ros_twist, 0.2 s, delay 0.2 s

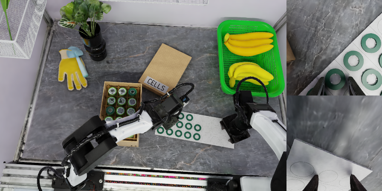R 212 -295 19, -11 1 -99, -91 -41 9, 50. L 282 -56 18, 29 -38 -88, -79 -62 1, 37. Camera 43 53 901, 34 2 -94, 6 -100 0

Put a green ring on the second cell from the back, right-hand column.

right_twist: {linear: {x: -0.004, y: 0.000, z: -0.001}, angular: {x: 0.00, y: 0.00, z: 0.00}}
right_gripper: {position: 0.050}
left_twist: {linear: {x: 0.040, y: -0.010, z: 0.037}, angular: {x: -0.10, y: -0.10, z: 0.04}}
left_gripper: {position: 0.026}
